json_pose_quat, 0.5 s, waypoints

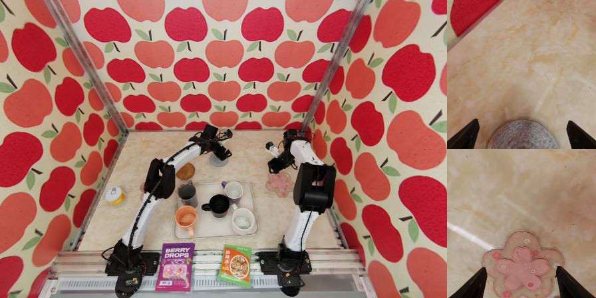R 402 -330 78, 17 13 -98, 54 -84 -2, 77. L 541 -74 60, 40 -59 -70, -83 -55 -1, 92. Camera -126 -50 868, 64 -1 -77, -1 -100 1
{"right": {"position": [0.402, -0.330, 0.078], "rotation": [0.039, -0.954, -0.280, -0.099], "gripper": 0.077}, "left": {"position": [0.541, -0.074, 0.060], "rotation": [0.180, 0.812, -0.438, 0.342], "gripper": 0.092}}

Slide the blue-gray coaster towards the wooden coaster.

{"right": {"position": [0.402, -0.330, 0.079], "rotation": [0.038, -0.955, -0.278, -0.095], "gripper": 0.078}, "left": {"position": [0.537, -0.077, 0.039], "rotation": [0.187, 0.806, -0.458, 0.325]}}
